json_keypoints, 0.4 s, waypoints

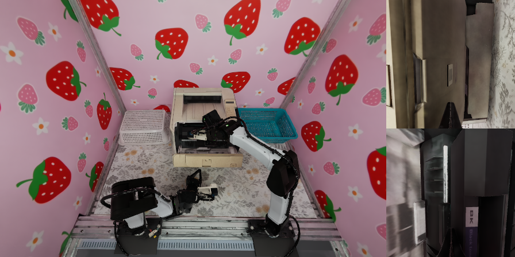R 386 5 193, 44 35 -83, 88 1 47, 0. L 219 31 132, 93 -34 -10, -11 0 -99, 0. Camera -127 55 888, 64 1 -77, 1 -100 0
{"right": {"points": [332.8, -36.6, 292.4, 377.1, 4.9, 188.4, 394.7, 5.1, 197.9]}, "left": {"points": [107.3, 71.6, 144.7, 218.3, 30.7, 122.3, 220.5, 30.8, 142.2]}}

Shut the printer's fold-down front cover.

{"right": {"points": [293.6, -62.6, 335.5, 339.1, -21.4, 231.9, 356.6, -21.4, 241.6]}, "left": {"points": [109.1, 72.2, 145.8, 219.3, 31.5, 119.2, 222.0, 30.6, 140.0]}}
